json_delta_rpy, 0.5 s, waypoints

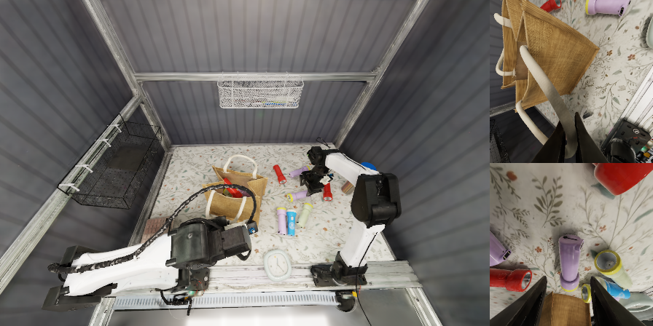R 356 -252 72, -6 15 -99, -97 -26 2, 57. L 134 129 224, 60 -10 -80, -79 -22 -57, 10. Camera -51 61 796, 63 -1 -78, -2 -100 0

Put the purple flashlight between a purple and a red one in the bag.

{"right": {"position": {"x": -2.0, "y": 2.0, "z": -48.0}, "rotation": {"roll": -0.1, "pitch": -0.4, "yaw": 0.0}, "grip": 0.64}, "left": {"position": {"x": -2.7, "y": 0.3, "z": -8.0}, "rotation": {"roll": -0.2, "pitch": 2.6, "yaw": 1.8}, "grip": 0.00}}
